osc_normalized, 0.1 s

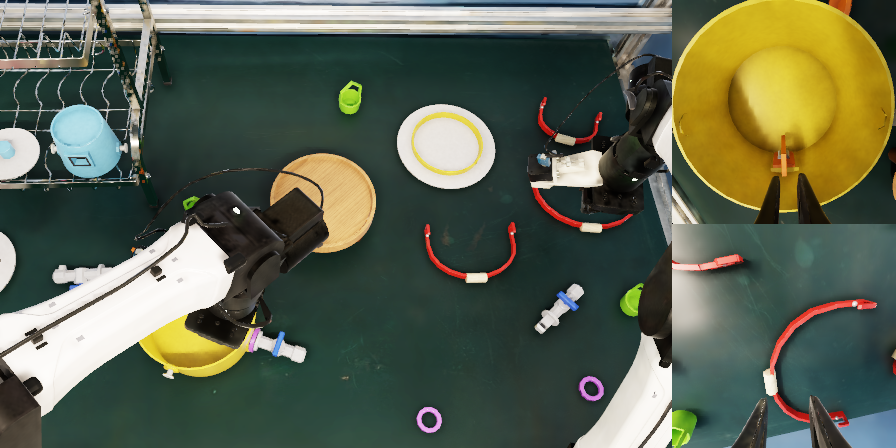R 411 -413 74, 10 1 -99, 98 -14 10, 31. L 238 97 108, 9 19 -98, 93 -36 1, 13. Camera -4 4 866, 43 -6 -90, -3 -100 5

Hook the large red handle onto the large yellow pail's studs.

[-0.008, -0.026, -0.004, -0.001, 0.018, 0.004, 0.32, 0.000, 0.000, 0.000, 0.000, 0.000, 0.000, 0.73]
